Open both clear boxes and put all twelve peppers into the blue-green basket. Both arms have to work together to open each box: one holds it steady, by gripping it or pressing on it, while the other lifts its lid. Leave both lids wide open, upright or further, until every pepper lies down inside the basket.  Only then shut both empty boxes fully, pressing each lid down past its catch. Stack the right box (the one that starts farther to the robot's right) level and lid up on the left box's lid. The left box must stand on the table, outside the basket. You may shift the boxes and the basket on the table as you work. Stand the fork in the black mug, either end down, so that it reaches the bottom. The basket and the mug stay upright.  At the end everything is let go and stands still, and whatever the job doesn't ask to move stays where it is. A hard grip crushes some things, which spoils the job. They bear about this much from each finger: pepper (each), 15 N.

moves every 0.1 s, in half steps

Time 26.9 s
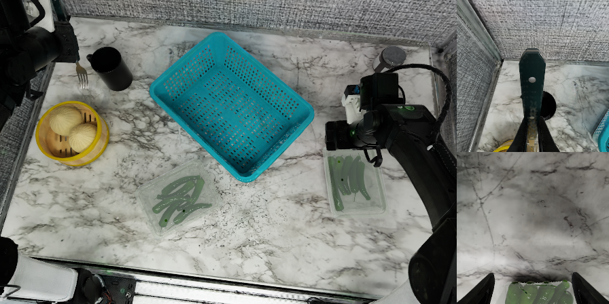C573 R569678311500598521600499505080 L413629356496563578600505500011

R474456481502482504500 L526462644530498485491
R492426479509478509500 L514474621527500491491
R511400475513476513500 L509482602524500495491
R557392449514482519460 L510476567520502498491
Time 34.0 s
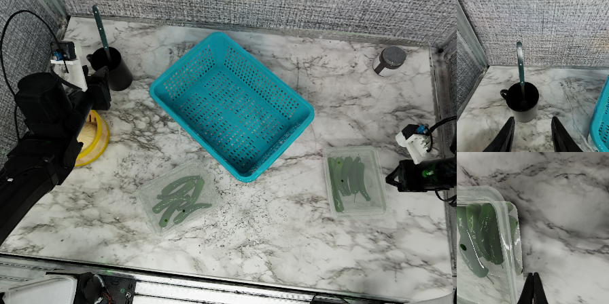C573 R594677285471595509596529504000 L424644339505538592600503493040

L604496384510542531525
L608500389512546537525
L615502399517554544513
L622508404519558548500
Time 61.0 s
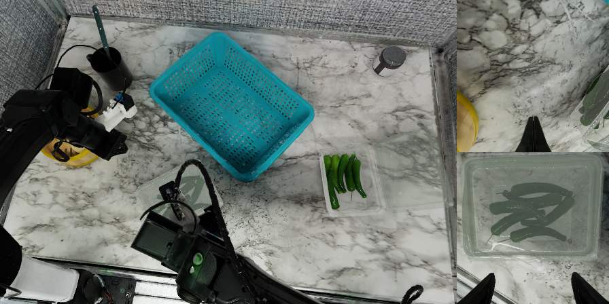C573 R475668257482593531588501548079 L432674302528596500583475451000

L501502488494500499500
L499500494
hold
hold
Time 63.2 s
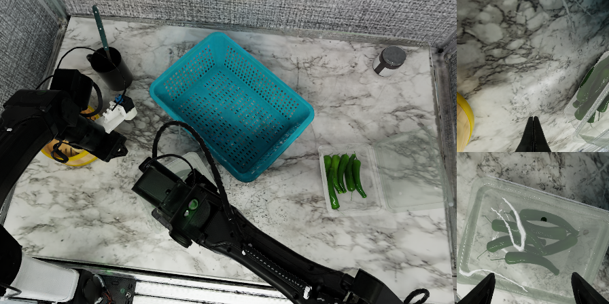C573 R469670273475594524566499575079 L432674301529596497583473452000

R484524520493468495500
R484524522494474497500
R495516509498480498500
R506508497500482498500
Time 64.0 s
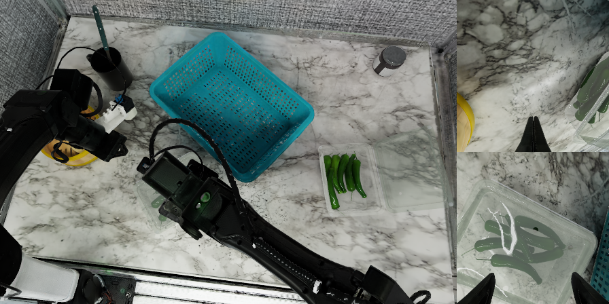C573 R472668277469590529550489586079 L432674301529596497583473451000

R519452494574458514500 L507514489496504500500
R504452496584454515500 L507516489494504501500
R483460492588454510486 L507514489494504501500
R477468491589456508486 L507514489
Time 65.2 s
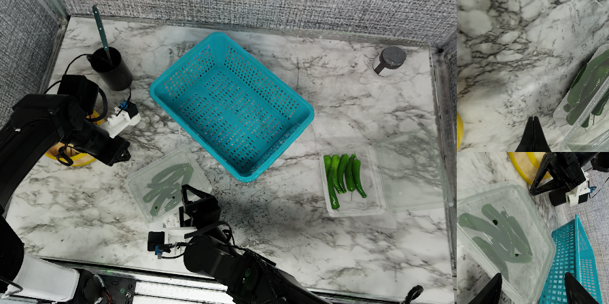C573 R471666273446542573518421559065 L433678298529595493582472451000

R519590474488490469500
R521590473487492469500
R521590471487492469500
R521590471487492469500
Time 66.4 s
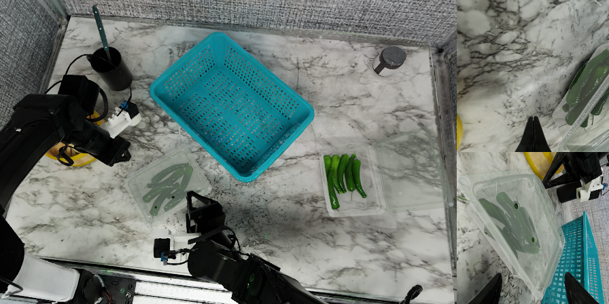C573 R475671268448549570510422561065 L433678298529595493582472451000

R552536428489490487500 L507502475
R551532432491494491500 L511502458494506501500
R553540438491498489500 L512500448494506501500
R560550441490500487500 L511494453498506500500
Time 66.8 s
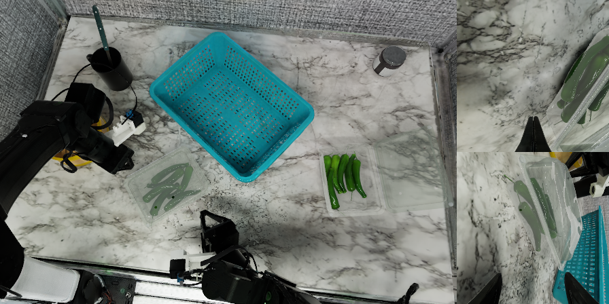C573 R482675259449554567503424564065 L435680293528595489581470450000

R564554443490502485500 L511492456498506500500
R559546449492500487500 L507494471
R551538456495498489500 L502494486
R533524472495500494500 L504494481500502500500
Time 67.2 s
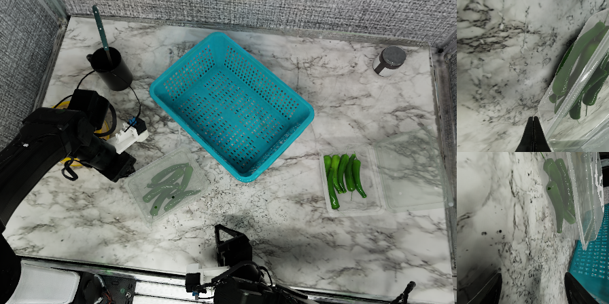C573 R491682251453560564497426567065 L436679289528595487580470448000

R520516484 L507494471500504500500
R511510489 L512494460498508500500
R509510489 L514492460500508500500
R509510489 L515494458500510500500
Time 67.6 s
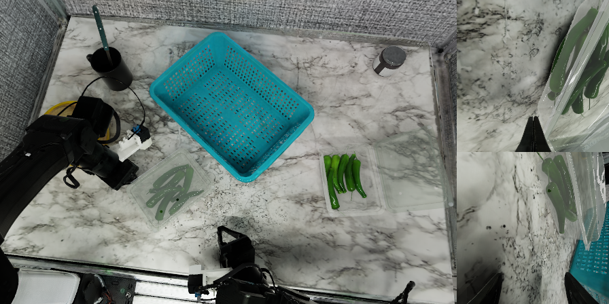C573 R492682250454561565497426567065 L438679284527595486578470445000

R509510489 L513494456500510500500
R507510491 L513494458500510500500
R505510493 L513494458500510500500
R506510495 L514496460500510500500
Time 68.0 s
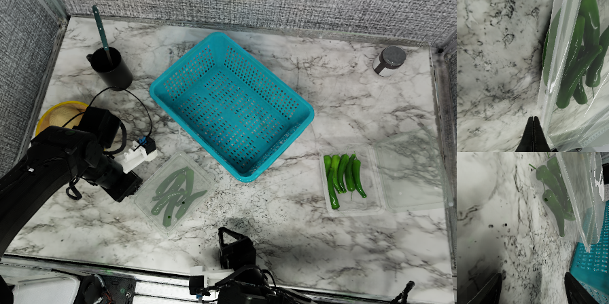C573 R493682250453560565498426567065 L441679277526595484574470440000

R506510495 L512496460500510498500
R504510496 L507496473
R504508496 L502496486
R504508496 L492496505500492498500
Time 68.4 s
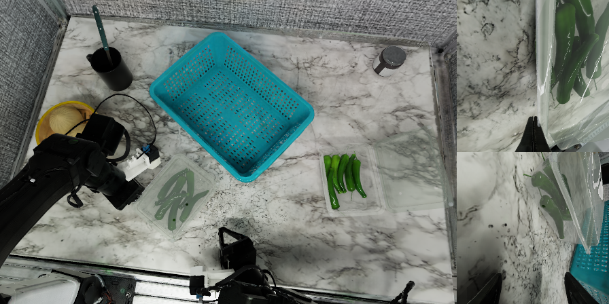C573 R493682250453560565499426567065 L442679273525595483572470438000

R504508496 L482496516500484500500
R504508496 L490494533502478498500
R506508497 L499492548506478497500
R506508497 L513492563508480497500
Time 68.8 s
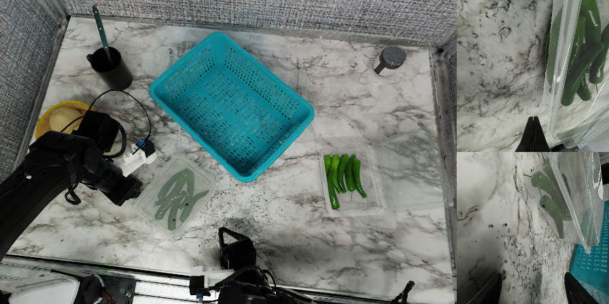C573 R493682250453560565499426567065 L441678277526595485577470443000

R504508498 L520492570508480497500
R504506498 L521494564508484497500
R504506498 L519494558506486495500
R504506498 L514496539504492496500
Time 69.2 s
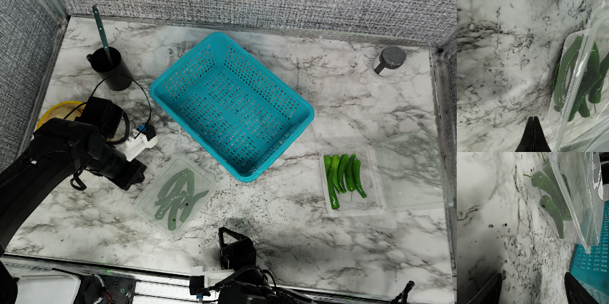C573 R493682250453560565499426567065 L443678285527596490581472449000

R504506498 L511496525504494498500
R504506498 L510496513
R504506498 L507496509
R502504498 L505496509
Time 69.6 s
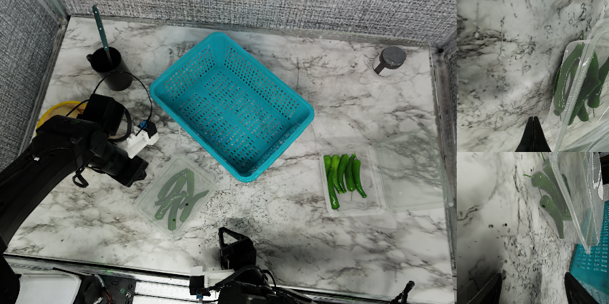C573 R493682250453560565499426567065 L443678287527596491582472450000

R502504498 L505496509
R504506498 L503496510
R502504498 L503496508
R502504498 L503498506
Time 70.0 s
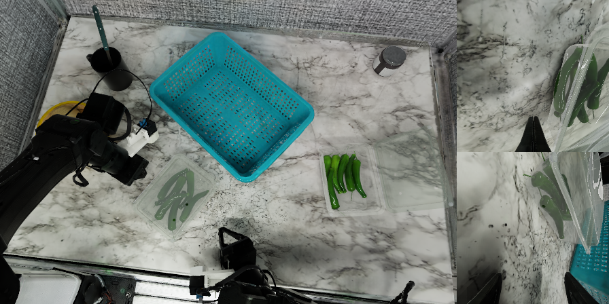C573 R493682250453560565499426567065 L444677288528596492582472450000

R502504498
R504506498
R504506498
R498488502500500504500
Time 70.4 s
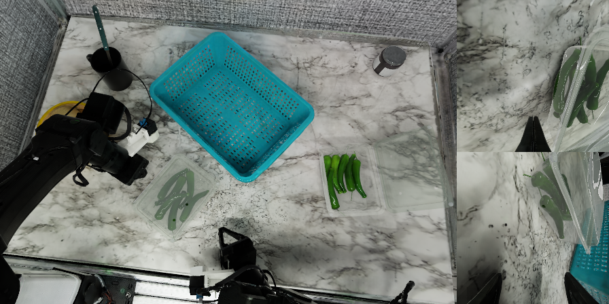C573 R493682250453560565499426567065 L444677288528596493582472450000

R494472505503500510500
R477452515506504517500
R460436525511508523500
R442434537513512527500
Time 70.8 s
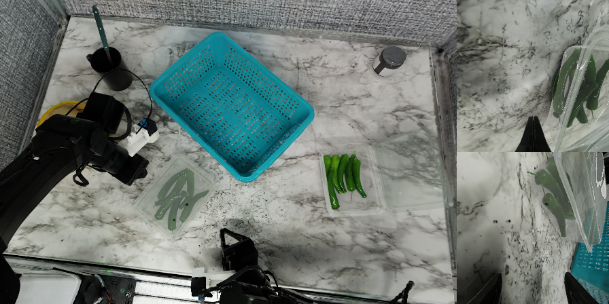C573 R494682249454561564497427568065 L444677288528596492582472450000

R427436546513514529500
R427448548515516526500
R437458549515516525500
R454462541513516523500
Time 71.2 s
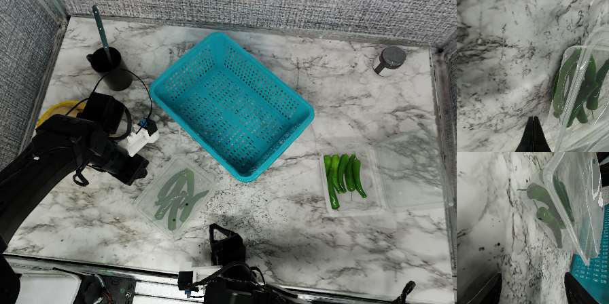C573 R487682252455560566500426567064 L444677288528596492582472450000

R466464536510514519500
R473466531510512517500
R477466529508510517500
R477466527508508517500
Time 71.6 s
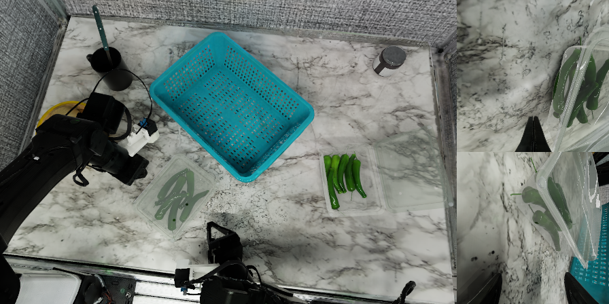C573 R486682253455559567502425566064 L444677288528596492582472450000

R479466527508508517500
R479466525508508517500
R479466525508508517500
R478466521508506515500
R480466518508506515500
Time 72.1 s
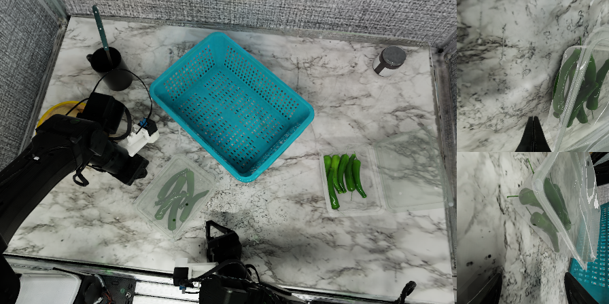C573 R485682254455557568503425566064 L444677288528596492582472450000

R481468514508504513500
R485472510505504511500
R491482507503502508500
R496490502
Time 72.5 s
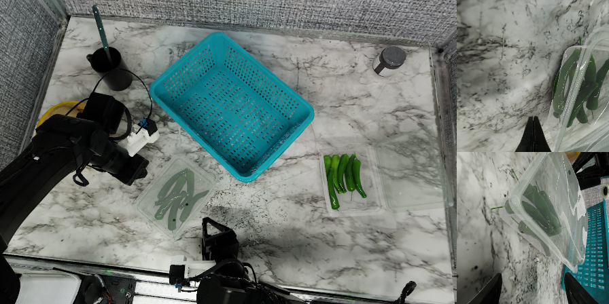C573 R483678255454553571508423564064 L444677288528596492582472450000

R500496500
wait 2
R494506503500500498500 L505502491498504500500
R491512507499500494500 L510504485498506500500
R487520510499500492500 L515506476496508500500
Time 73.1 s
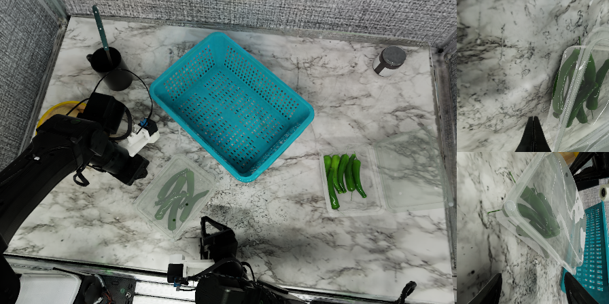C573 R482678256453553571509423563064 L444677288528596492582472450000

R491528509499500490500 L521508468494512501500
R498534504499500488500 L518510462494512501500
R502534502499498488500 L515512458492510501500
R500524500499498490500 L508510465494508501500
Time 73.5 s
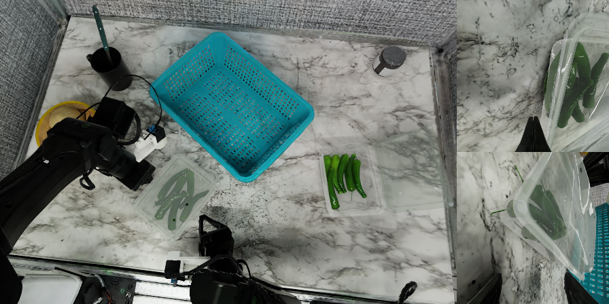C573 R481682257456555571507423564064 L448679284527595489579471446000

R500516500499498494500 L506504477
R502514500499498494500 L500500484
R504514500499498494500 L500500484
R504514500499498494500 L500500484
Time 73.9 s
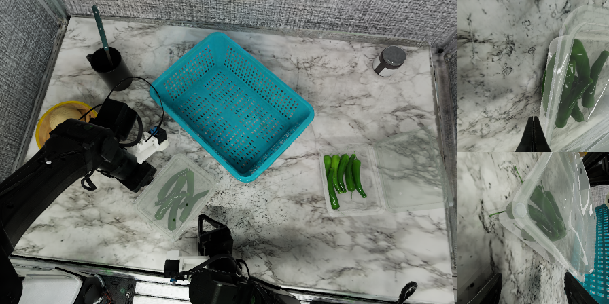C573 R480682257456555571507423564064 L448679283527595488578471445000

R504514498499498494500 L500500484
R504514498499498492500 L501498488
R506514497499498492500 L501496494
R506514497499498492500 L502496496
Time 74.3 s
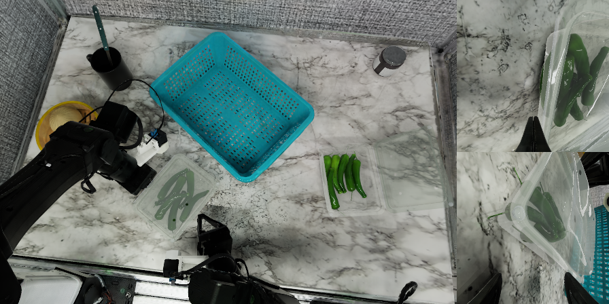C573 R480682258456554571507423563064 L448679282527595487578470445000

R508514495497498492500
R508514495497498494500
R508514495497498494500
R508514495497498494500
R508514495497500494500
R508512495
R508512497 L507500493500504500500
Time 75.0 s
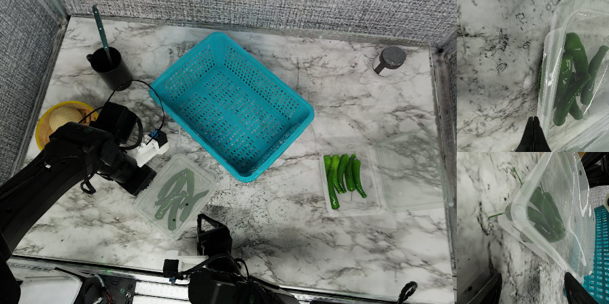C573 R480682258456554571507423563064 L448679282527595487577470444000

R508512497 L515500488500508500500
R506510497 L522500483500510500500
R506510497 L524498481500512500500
R506510497 L530498477498514498500
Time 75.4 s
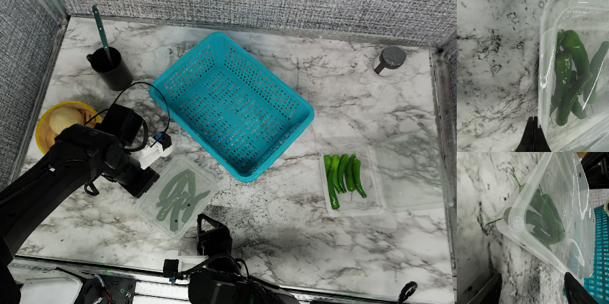C573 R480682258456554571507423563064 L449679281524596488576474440000

R506510497 L537498470496516496500
R506510497 L535498470493512493500
R506510497 L533498468489508491500
R504510498 L532498466487506487500
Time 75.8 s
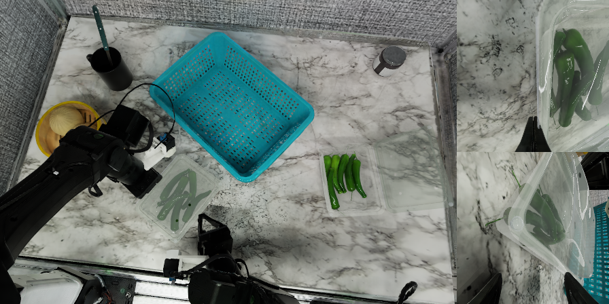C573 R480682258457554572508423563064 L450679282520597491575479437000

R504510496 L532498466487506487500
R504510496 L532498466487506487500
R504510498 L532498466487506487500
R504510496 L532498464485506488500
R504510498 L530498464485506488500
R481452512519498524500 L530498464485506488500
R459392529542498554500 L530498464485506488500
R459396529540498552500 L530498464485506488500
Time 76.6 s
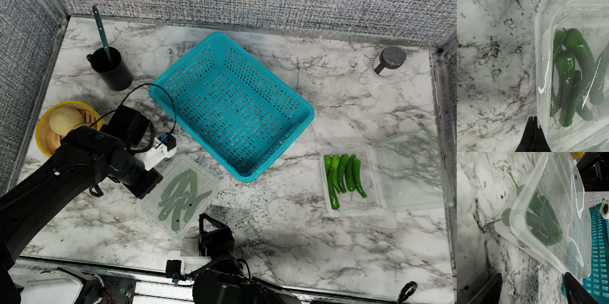C573 R481681258454549574509419558064 L450679282520598491574479436000

R457398525531498547500 L528498467485504488500
R456400519523498542500 L528498467485504488500
R458402517517498542500 L530498466485504488500
R455404515515498543500 L530498466484504486500
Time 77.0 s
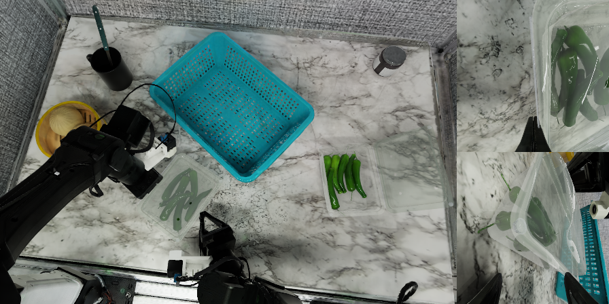C573 R481680260454544577510416554064 L450679282520598491574479436000

R457408513515498543500 L530498466484504486500
R455410511513498541500 L530498464484504486500
R457410511513496541500 L530498464484504486500
R457412509513496541500 L530498464484504486500
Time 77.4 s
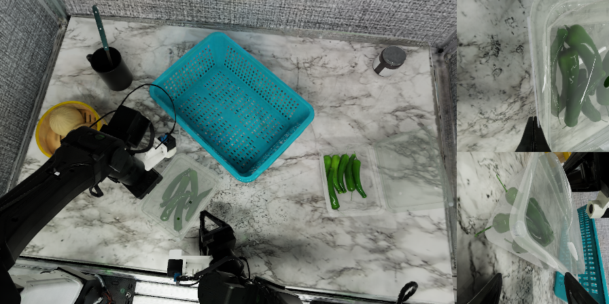C573 R481680260454543578511416553064 L450679281520598491574479436000

R457414509512496539500 L532496466484504486500
R453402511515496547483 L532496466484504486500
R451392512520496550483 L532496466484504486500
R451396510519494548491 L532496466484504486500
